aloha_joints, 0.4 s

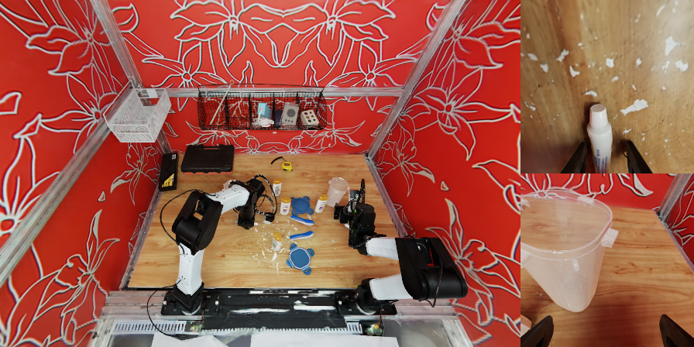R joints 2 82 17 38 9 -5, 358 -321 83, 89 -13 -43, -8 -99 14, 94. L joints -32 115 76 -53 0 63, 304 121 14, -1 2 -100, -100 8 1, 34. Camera -128 62 873, 65 0 -76, 0 -100 0
[-0.565, 2.002, 1.332, -0.923, -0.006, 1.107, 0.36, 0.032, 1.435, 0.301, 0.668, 0.154, -0.083, 1.00]

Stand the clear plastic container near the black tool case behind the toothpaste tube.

[-0.553, 1.892, 1.529, -1.184, 0.001, 1.036, 0.38, 0.032, 1.435, 0.301, 0.668, 0.154, -0.083, 1.00]
